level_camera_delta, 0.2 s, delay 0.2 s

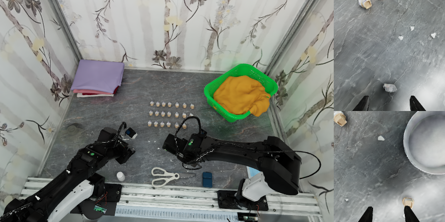R 110 810 323, 10 91 39, 82 15 -55, 38. L -158 830 350, 42 78 45, 73 0 -68, 43. Camera 877, 1 83 56, 100 -2 0

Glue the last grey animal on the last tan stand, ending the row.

R514516478482513496501 L500500500500500500501
